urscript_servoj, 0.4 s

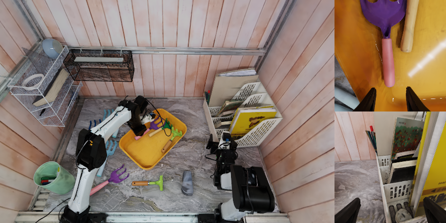R joints -4 91 12 71 4 0, 368 -344 126, 98 -14 -15, -15 -99 1, 89. L joints -26 135 121 -72 0 26, 432 93 74, 9 -3 -100, -79 -61 -5, 43. Camera -82 -72 933, 61 1 -79, 1 -100 0
servoj([-0.0784, 1.5864, 0.2104, 1.2447, 0.0735, -0.0049]) # right
rq_move(0) # right
servoj([-0.4514, 2.3488, 2.1186, -1.2482, -0.0057, 0.4526]) # left
rq_move(133) # left

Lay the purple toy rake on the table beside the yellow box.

servoj([-0.4867, 2.2613, 1.8096, -0.8508, -0.0600, 0.3899]) # left
rq_move(131) # left
